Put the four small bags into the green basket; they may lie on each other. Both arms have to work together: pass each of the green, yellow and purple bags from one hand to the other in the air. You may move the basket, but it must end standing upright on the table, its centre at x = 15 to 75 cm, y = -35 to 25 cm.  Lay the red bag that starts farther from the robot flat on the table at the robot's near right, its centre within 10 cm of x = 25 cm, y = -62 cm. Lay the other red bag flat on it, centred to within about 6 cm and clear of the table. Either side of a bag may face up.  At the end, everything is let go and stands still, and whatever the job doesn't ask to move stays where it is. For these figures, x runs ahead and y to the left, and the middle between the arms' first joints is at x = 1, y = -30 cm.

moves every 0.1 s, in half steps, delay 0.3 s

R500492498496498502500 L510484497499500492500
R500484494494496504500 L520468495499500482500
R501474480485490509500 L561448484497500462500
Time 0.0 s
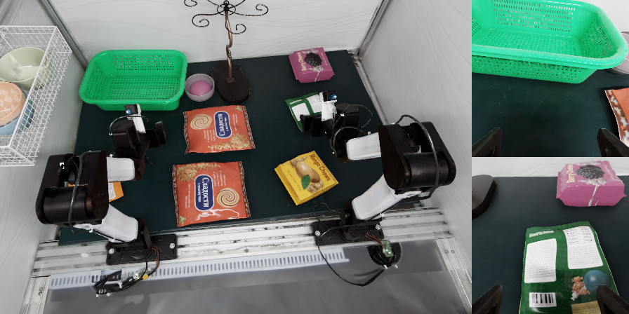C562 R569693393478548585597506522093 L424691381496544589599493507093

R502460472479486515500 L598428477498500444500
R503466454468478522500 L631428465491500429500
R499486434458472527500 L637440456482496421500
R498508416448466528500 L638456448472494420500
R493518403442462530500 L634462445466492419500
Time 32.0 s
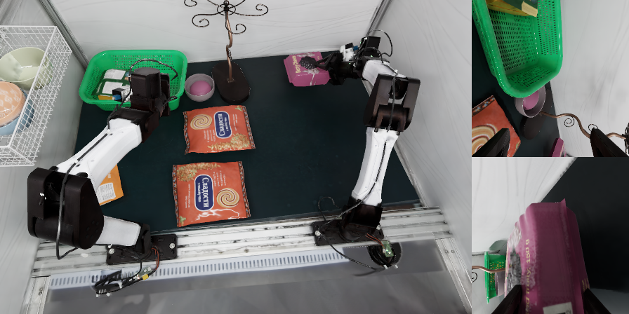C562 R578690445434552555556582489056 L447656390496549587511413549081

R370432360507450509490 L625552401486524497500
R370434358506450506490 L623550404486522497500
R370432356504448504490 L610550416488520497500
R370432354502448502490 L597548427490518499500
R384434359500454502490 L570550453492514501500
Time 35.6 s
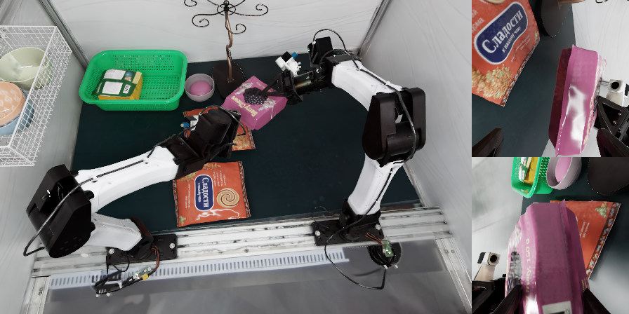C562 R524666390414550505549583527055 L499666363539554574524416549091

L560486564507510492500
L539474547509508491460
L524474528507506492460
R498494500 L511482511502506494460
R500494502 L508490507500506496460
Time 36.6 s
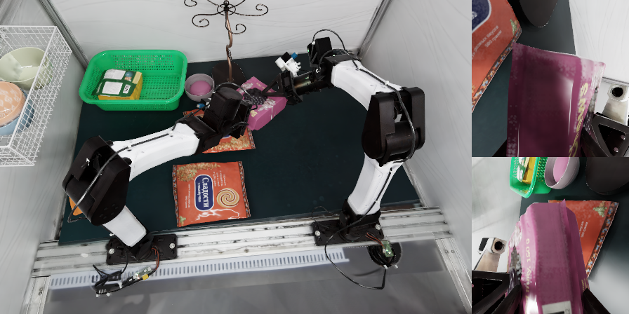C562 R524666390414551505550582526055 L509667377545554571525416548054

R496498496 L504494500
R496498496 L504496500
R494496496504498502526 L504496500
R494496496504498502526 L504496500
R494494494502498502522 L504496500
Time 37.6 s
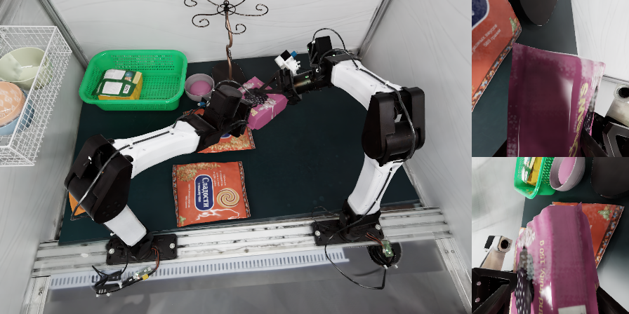C562 R523665390413549504548583529079 L509667378546555570526417549054

R591510492492508495500 L341462503489456507490
R587514490488508495500 L321460509489450507490
R539534487480510501494 L316468517489448509490
R495558486474514504494 L318474521487450511490
R463594483464516505494 L325474532487450511490
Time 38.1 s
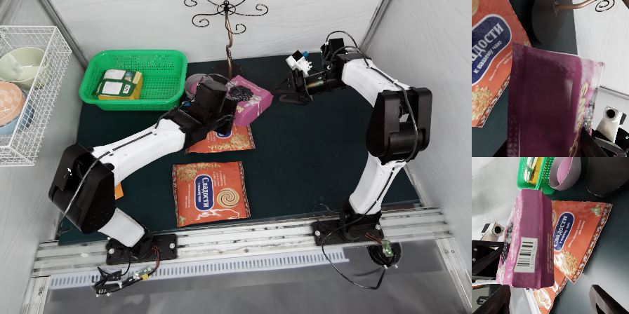C562 R533664389411546505545584530079 L495663378537559571522420556053

R447612486460516503500 L331466540489452511490
R448610500464518503500 L340466553493454512490
R455618511464520503500 L345480563491456513490
R467620514466520500500 L358502578487460515490
R475614514468520498500 L365510589485460515490
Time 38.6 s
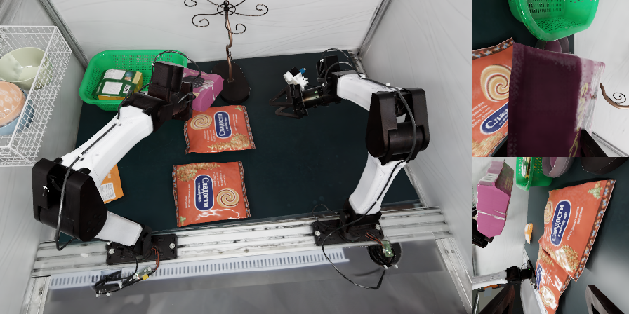C562 R529675384408540501540590518072 L461658386512568573506426567053

R487586517478518496500 L382516604487464515490
R493568518484516495500 L396518613489466515490
R503552516486514493500 L422526607493472514490
R507546511487512491500 L441534596493476512490
R512544505485512489500 L460536561495480512490
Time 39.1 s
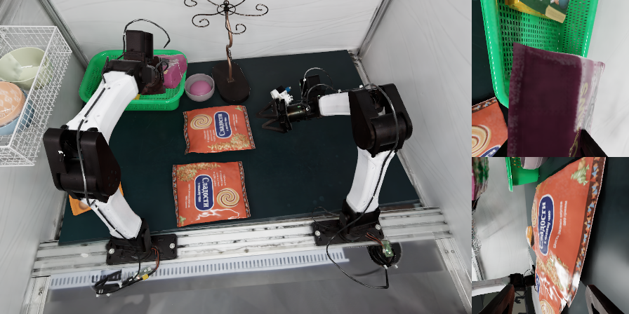C562 R520691384407536499536593504072 L436659407491573567493432573053

R514544503485512489500 L467532542497482510490
R514546501485512489500 L471516514497484508490
R514546501485512489500 L474496504502486506490
R514542501485510489500 L474486498504488506490
R512530505491508489500 L474484496504488506490
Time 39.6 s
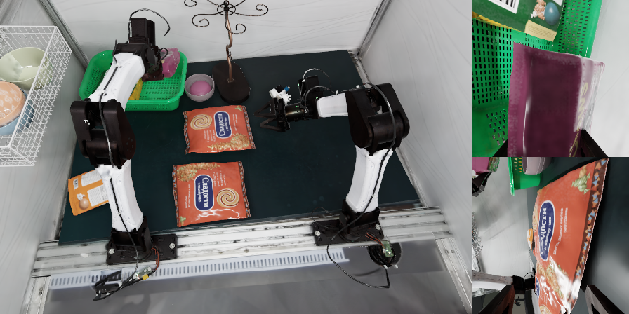C562 R519691385406534501534594505072 L429669424484576562490436576053

R510516505494506494500 L474484496504488506490
R506506502498504496500 L474484496504488506490
R504502500 L478484496504490506490
L484486497504492504490
L492486497504496502490
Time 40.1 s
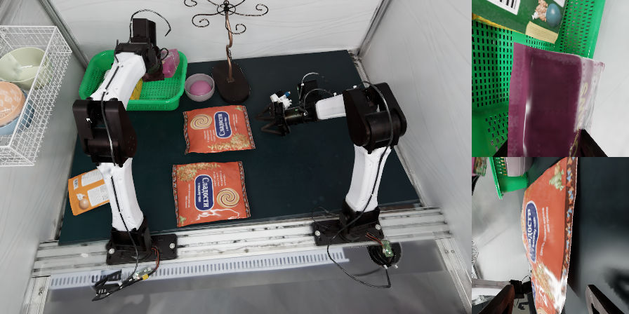C562 R520696385408538502538592498072 L428669425482577562489436576053

L498488500
L500488500
L502488500
L502488500
L502488500
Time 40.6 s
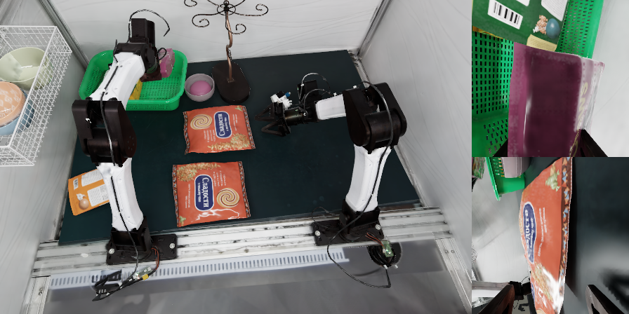C562 R520697385408539502539592496072 L426669425477576561487435575053

L502490500
L502490500
L502496500
hold
L502504500
L502506500
L502506500
L502506500
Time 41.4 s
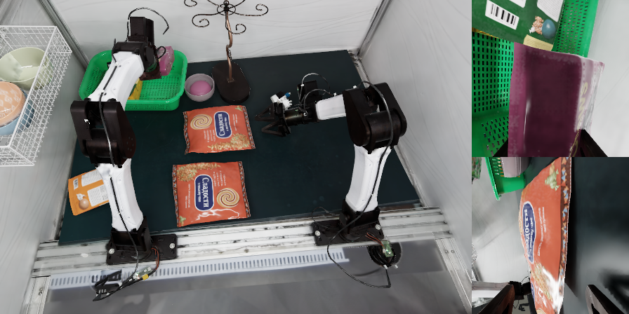C562 R520697385408539502539592496072 L426667425478575563487434574053

L502506500
L502506498
L502506500
L502506500
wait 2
R488508505 L504520500494500502490
R475520508 L504538500488500503490
R461530513 L506562502482498505490
R451542515 L506584504474498506490
R443542512 L502604506467496508490
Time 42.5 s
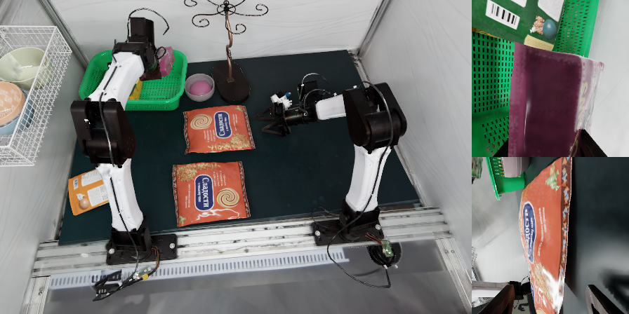C562 R520697385408539503539592497072 L426667425477575562487434574053

R441528516 L502612502465496510490
R440512522 L502602496467496510490
R440512522500506498500 L505586492471496510490
R440514522498506498500 L505568492475498508490
R440516522498506496500 L502558494479498509490
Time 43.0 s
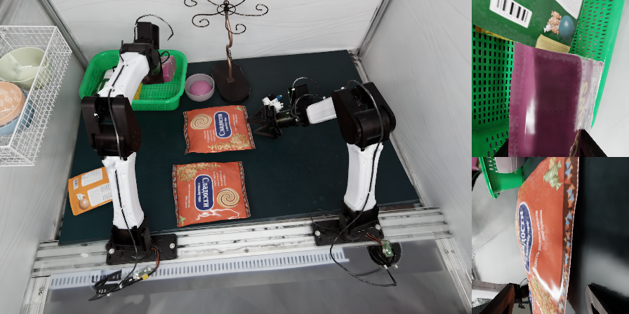C562 R512701385407538501538593498072 L425679427475581554488442581053

R440514522500506496500 L501546492483498507490
R442514520500508496500 L501540490485498507490
R461520519500508498476 L503536488486498505522
R473522516500506500476 L503532492488498505522
R479522511502502500464 L502532496488498505519
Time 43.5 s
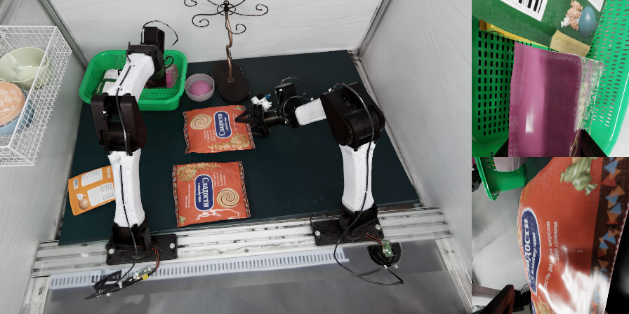C562 R503701386408539501539592497072 L426686428474584547488448585053

R481516511504500502475 L502540494486498505500
R483514509506500502463 L507526482484498505500
R485520507506498502473 L512506473486500503500
R488522505504498500479 L519484463486500503500
R488522505502500500481 L523466458488500503500
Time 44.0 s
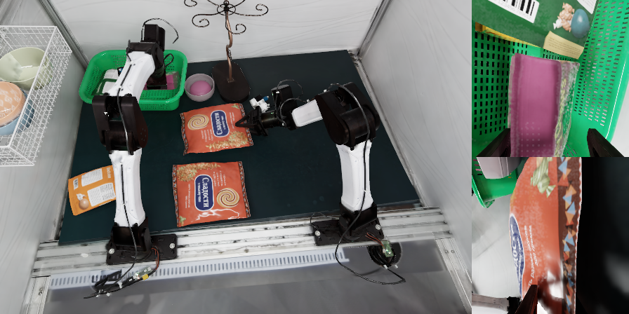C562 R502704387408540503540592494024 L426684429472583548488448585073

R500500504502502498482 L519444451486502505500
R512480503502504498482 L512426445485504507500
R550452496502508498490 L492426411471514518495
R585424484502512498490 L473440374454524527495
R624412479504518500490 L463470343435536536493
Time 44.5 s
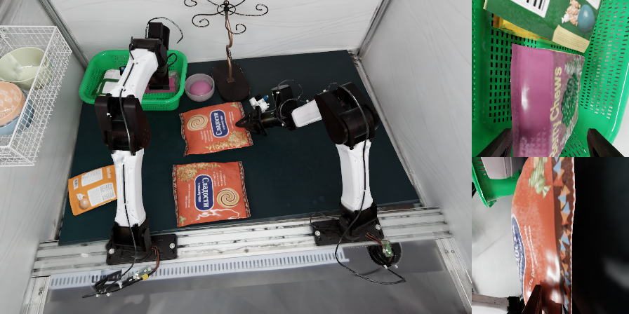C562 R501703387408539503539592496019 L429681425472585544490452587073

R638406482510520505490 L458498327425542539500
R638412474512520507490 L460524325419546538495
R631414463513518509490 L462536329415546538500
R626418451515516511490 L463536337415546536495
R625422441515516513490 L465532341417546536500
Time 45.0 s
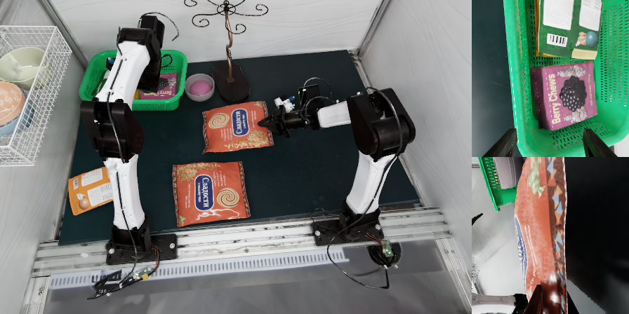C562 R524695382411544514542589485016 L425670405465589529510472596065

R621430432513520513490 L471532344415546534495
R620438424511522513490 L475528346415546534500
R614446416511524515490 L477528350415544534500
R609454409511528517490 L474530352415544534500
R597464405509530517490 L474530356415544534500
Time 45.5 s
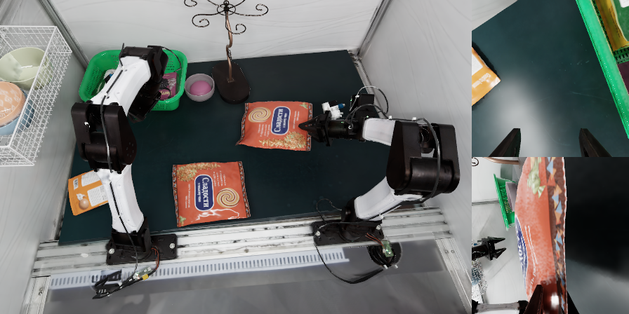C562 R557687373420546538540588476016 L420678379451587500535520592057

R583470402509532517490 L476530362416542532500
R560476412511528519490 L475530372418540532500
R544480421513526519490 L476530380420540532500
R518486443515518519490 L475530400428534529500
R505494462515514521490 L476530420436530526500
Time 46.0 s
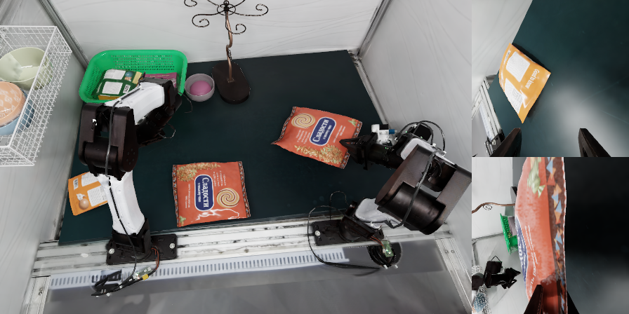C562 R586686356438549561534587464016 L417689354434571477548563561057

R489488483515506521490 L476528444448522520500
R484480497513502521490 L477526458457518517500
R483470507513502519490 L482512471467514512500
R485468509511504521490 L488500477473510510500
R485468509508506523490 L490492477475506508500
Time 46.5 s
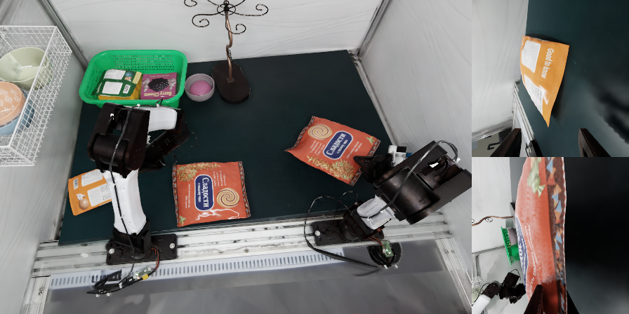C562 R593689345446548569530588463016 L414697339421554470546584529057

R485468509508506523490 L492490477477506508500
R487470509508506523490 L492490475475504508500
R489472509509504521490 L492490475475504508500
R493476510507504517490 L492490475477504506500
R497482508507504511490 L494488477482502505500
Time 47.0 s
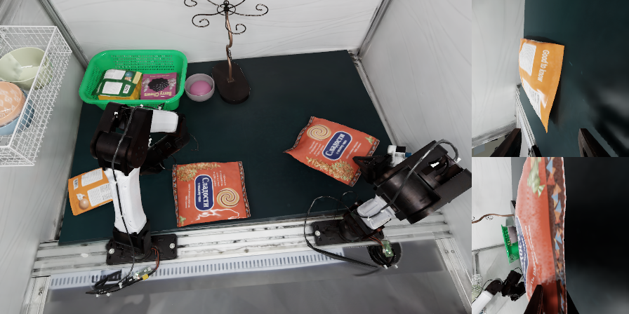C562 R593689345445547569530588464016 L413699339419552471545585526057

R501486508506502504490 L497486484486502503500
R504492504 L499490492492500503500
R504496502 L498494496
R504500502
hold
